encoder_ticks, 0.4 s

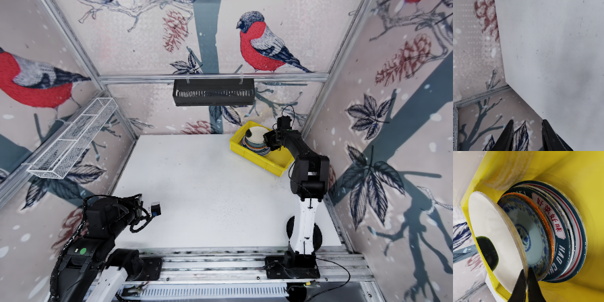R joints -3 130 110 -32 -17 65, 582 -281 116, 59 29 -76, -66 -36 -65, 4. L joints -4 22 26 -38 -2 88, 218 297 175, 82 0 -57, -57 1 -82, 30. Camera -52 -56 795, 64 0 -77, -1 -100 -1
2018,3531,3295,1684,1852,2791,4,2006,2302,2347,1618,2020,3052,30

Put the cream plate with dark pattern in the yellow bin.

2013,3544,3282,1697,1822,2776,0,2006,2302,2347,1618,2020,3052,31
